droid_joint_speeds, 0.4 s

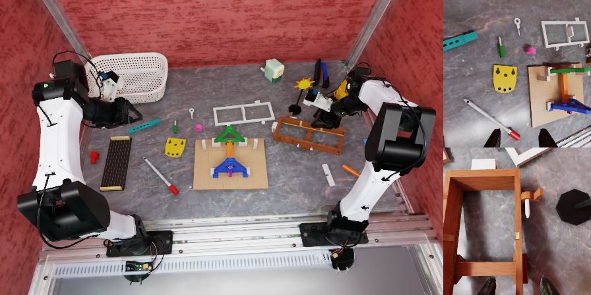R joints -14 109 80 -54 -29 -74, 382 -314 79, 22 43 -87, 89 -46 0, 36. L joints 13 83 88 -76 31 10, 310 284 244, 37 -44 -82, -12 -90 43, 33. Camera -133 34 831, 49 0 -87, -5 -100 -2

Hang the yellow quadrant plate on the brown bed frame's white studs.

[-0.01, 0.01, 0.01, -0.01, -0.01, -0.01, 0.58, 0.00, 0.00, 0.00, 0.00, 0.00, 0.00, 0.62]
